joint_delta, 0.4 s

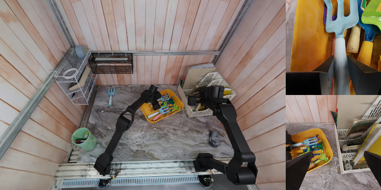R joints 0 68 74 -44 -1 -1, 349 -306 293, 79 1 -62, 1 -100 0, 86. L joints -34 148 131 -38 6 36, 515 -61 38, 42 -40 -82, -89 -38 -27, 17. Camera -111 67 892, 63 -2 -77, -2 -100 0

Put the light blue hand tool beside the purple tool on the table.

L501478492502501499483
